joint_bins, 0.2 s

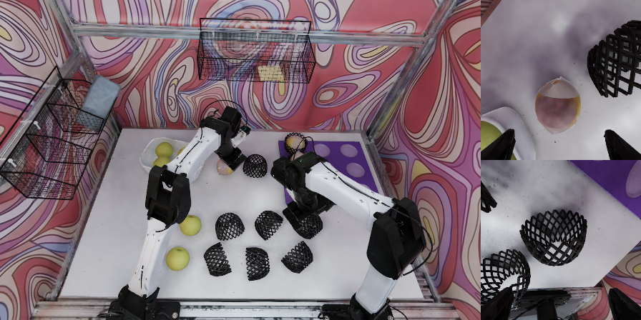R joints 36 103 86 -86 16 9, 253 -181 138, -2 -36 -93, 47 -82 31, 94. L joints -24 138 131 -63 -3 20, 505 85 110, 34 -10 -93, -66 -74 -16, 89. Camera -121 54 886, 62 -2 -78, 1 -100 3

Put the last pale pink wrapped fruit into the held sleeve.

127 128 123 133 129 126 254 128 128 128 128 128 128 241
